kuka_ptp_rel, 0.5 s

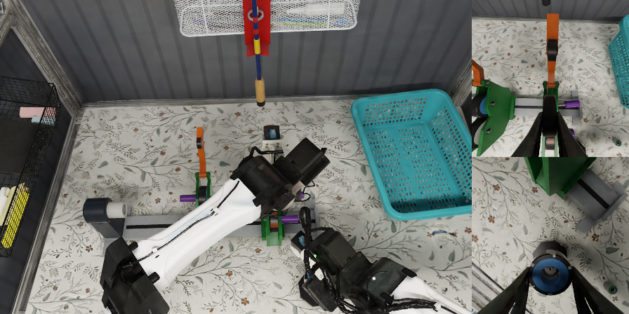R joints 41 70 39 -35 0 -1, 194 -126 78, 27 26 -93, 69 -73 0, 58. L joints -50 123 119 -64 -27 -47, 373 -29 195, 57 3 -82, 3 -100 -1, 18. Camera -16 -7 924, 53 7 -85, 2 -100 -7

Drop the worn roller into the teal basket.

R: PTP_REL {A1 -15.31, A2 -0.04, A3 14.91, A4 -14.06, A5 -0.16, A6 -0.05}
R: GRIP(53.6)
L: GRIP(14.7)
